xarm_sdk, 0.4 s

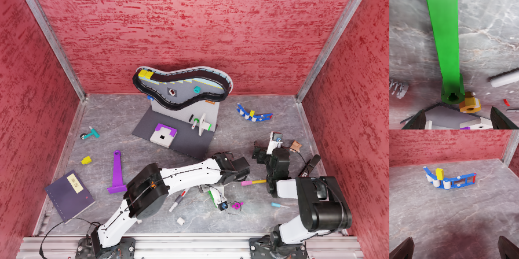R 388 -318 99, 93 -8 -35, -9 -100 -1, 91. L 239 -57 72, 33 18 -93, -41 91 2, 69. Camera -132 21 962, 57 -3 -82, -1 -100 3
right.set_servo_cartesian([387.9, -318.2, 99.1, -178.6, -69.3, -6.7])
right.set_gripper_position(850)
left.set_servo_cartesian([239.4, -57.3, 71.9, 178.5, 22.0, -156.1])
left.set_gripper_position(647)

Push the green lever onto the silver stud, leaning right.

right.set_servo_cartesian([387.9, -318.2, 99.2, -178.6, -69.3, -6.7])
left.set_servo_cartesian([249.6, -57.9, 50.4, 179.8, 22.1, -154.6])
left.set_gripper_position(640)
